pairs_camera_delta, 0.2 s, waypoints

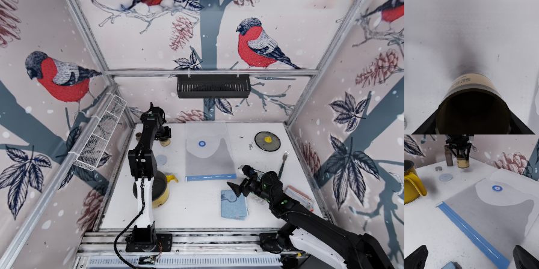R 159 203 788, -71 -27 65, 66 -57 48, 90. L -242 21 1030, 2 40 92, 99 -14 4, 69. Camera 897, 0 -64 -77

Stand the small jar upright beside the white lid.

R: position x=-1 y=+1 z=+1 rotation rx=-0.4 ry=+0.2 rz=-0.1 grip=+1 | L: position x=-18 y=+22 z=+21 rotation rx=-1.6 ry=-3.4 rz=+0.8 grip=-41
